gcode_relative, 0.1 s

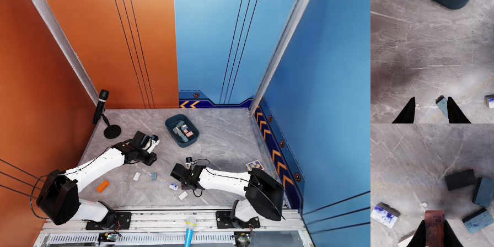R 169 -83 48, 33 5 -94, 10 -99 -2, 23. L 284 122 101, 35 -27 -90, -54 -84 5, 42. Camera -126 -61 874, 64 0 -76, -1 -100 -1

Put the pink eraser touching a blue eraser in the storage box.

T1 G91 G1 X22.0 Y4.7 Z15.8 A0.2 B-0.7 C1.7 S11.6
T2 G91 G1 X-16.8 Y17.7 Z-7.6 A0.9 B1.1 C2.4 S43.1
